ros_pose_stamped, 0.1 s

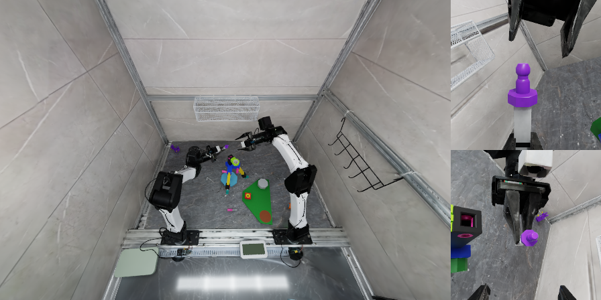R 427 -21 313, 4 90 -44, 67 30 68, 60. L 434 78 259, 46 -89 2, -76 -41 -49, 12. Camera -122 65 910, 65 -1 -76, -1 -100 0
right_pose: {position: {x: 0.4274, y: -0.0206, z: 0.3132}, orientation: {x: -0.312, y: -0.788, z: -0.502, w: 0.173}}
right_gripper: {position: 0.0596}
left_pose: {position: {x: 0.4343, y: 0.0779, z: 0.2592}, orientation: {x: 0.485, y: -0.502, z: 0.687, w: 0.202}}
left_gripper: {position: 0.0118}

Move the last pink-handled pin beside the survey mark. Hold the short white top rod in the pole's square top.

right_gripper: {position: 0.0607}
left_pose: {position: {x: 0.4390, y: 0.0664, z: 0.2608}, orientation: {x: 0.432, y: -0.536, z: 0.701, w: 0.186}}
left_gripper: {position: 0.0000}
